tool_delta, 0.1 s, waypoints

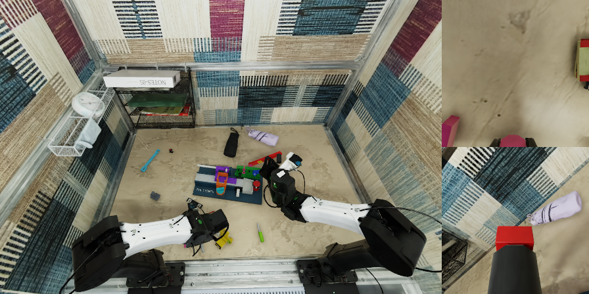R 189 670 478, -3 18 98, 70 71 -11, 16. L -93 833 235, -8 97 25, 96 0 29, 18. Camera 863, -1 78 63, 100 1 0

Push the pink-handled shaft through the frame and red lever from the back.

R489511502499499499495 L514512485500500500494
